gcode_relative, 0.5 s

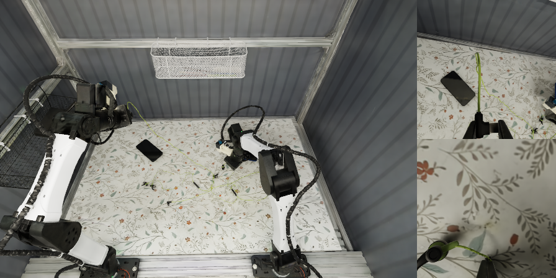R 423 -169 14, 9 16 -98, 72 -70 -4, 0. L 415 226 369, 76 -16 -63, 3 -96 28, 19. Camera -121 -57 882, 64 0 -77, -2 -100 -1

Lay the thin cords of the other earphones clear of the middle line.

T1 G91 G1 X0.0 Y-0.1 Z-0.3 A-0.1 B0.4 C0.1 S0.2
T2 G91 G1 X0.0 Y0.0 Z0.0 A0.0 B0.0 C0.0 S16.0
